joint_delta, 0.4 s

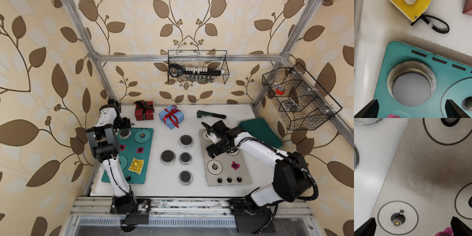R joints 28 88 62 -52 1 1, 269 -161 104, 18 9 -98, 47 -89 0, 93. L joints 16 122 101 -59 1 -1, 437 430 87, 17 5 -98, 29 -96 0, 80. Camera -117 54 888, 63 1 -78, 1 -100 -1

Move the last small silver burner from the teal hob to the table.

R500500500500500500501 L498513454559495499500
